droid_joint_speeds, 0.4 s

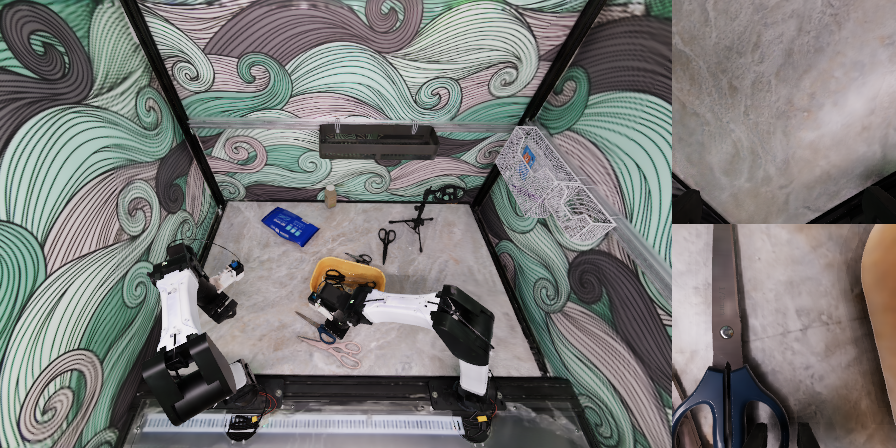R joints 63 112 71 -33 1 6, 190 64 23, 16 25 -96, 84 -54 0, 16. L joints 30 74 61 -73 9 66, 202 390 138, 14 -10 -99, -60 -80 -1, 88. Camera -124 65 893, 64 0 -77, 1 -100 1

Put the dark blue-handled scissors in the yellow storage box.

[0.00, 0.01, 0.01, -0.01, 0.00, 0.00, 0.99, 0.00, 0.00, 0.00, 0.00, 0.00, 0.00, 0.00]
